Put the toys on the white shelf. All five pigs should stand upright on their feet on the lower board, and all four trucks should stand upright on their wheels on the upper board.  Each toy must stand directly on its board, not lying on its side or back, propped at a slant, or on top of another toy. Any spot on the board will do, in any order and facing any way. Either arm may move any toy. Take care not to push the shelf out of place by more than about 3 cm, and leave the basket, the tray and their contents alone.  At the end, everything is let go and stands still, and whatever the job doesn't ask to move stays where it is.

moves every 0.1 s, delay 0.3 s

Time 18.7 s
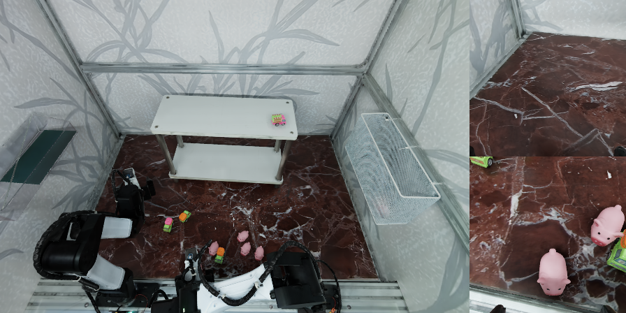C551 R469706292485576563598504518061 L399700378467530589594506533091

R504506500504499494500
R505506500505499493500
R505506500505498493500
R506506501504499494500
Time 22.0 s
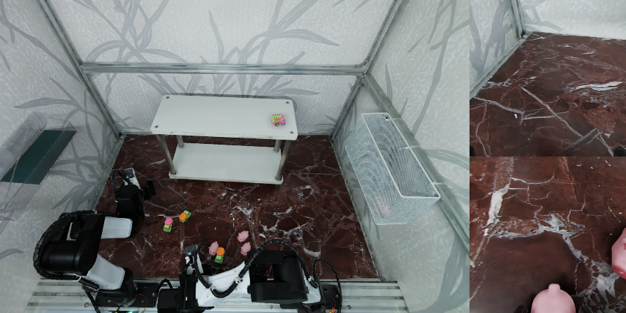C551 R468721300487574566598498522031 L399700378467530589594506533091

R501501499499500500495
R501501499499500500495
R507495499499500497495
R513489500500500494506
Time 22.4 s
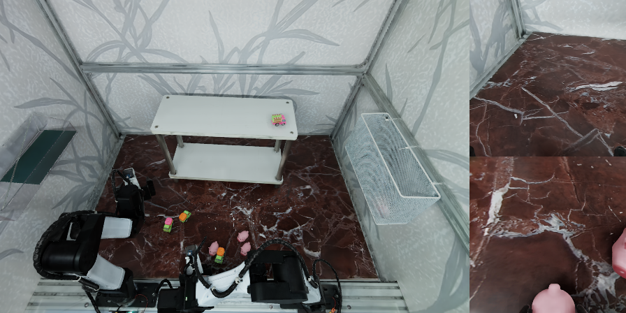C551 R468721300487574566598498522026 L399700378467530589594506533091

R521473505500501493500
R528456510500501493500
R533444524500502498500
R538440537500503502500
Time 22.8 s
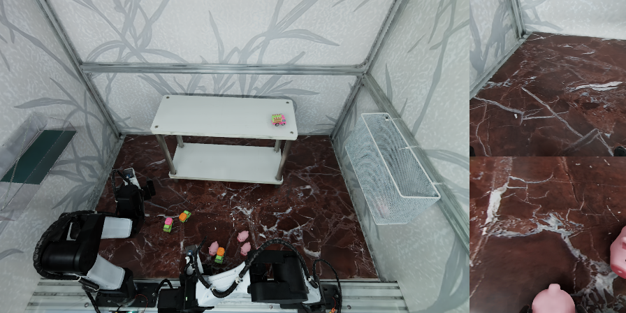C551 R469721300488575565597496522026 L399700378467530589594506533091

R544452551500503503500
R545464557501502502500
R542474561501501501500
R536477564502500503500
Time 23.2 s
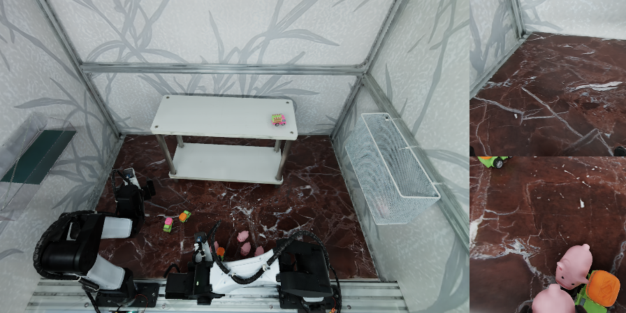C551 R479707308491576564598497518026 L399700378467530589594506533091

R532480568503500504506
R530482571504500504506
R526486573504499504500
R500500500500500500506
